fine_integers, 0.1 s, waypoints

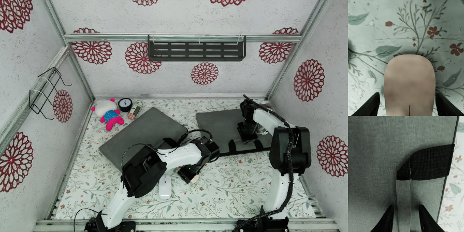R 403 -319 56, 7 -13 -99, -99 -12 -5, 37. L 238 -20 21, 12 13 -98, 74 -68 0, 74. Camera -118 56 873, 64 -1 -77, -1 -100 0
40281,-31871,5637,23089,-20450,2055,3702,23827,-1996,2081,-27993,-12315,-2440,7364

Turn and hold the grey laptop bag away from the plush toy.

38638,-31934,6394,23418,-19454,1217,3832,24017,-2173,3232,-28011,-12398,-2465,7368
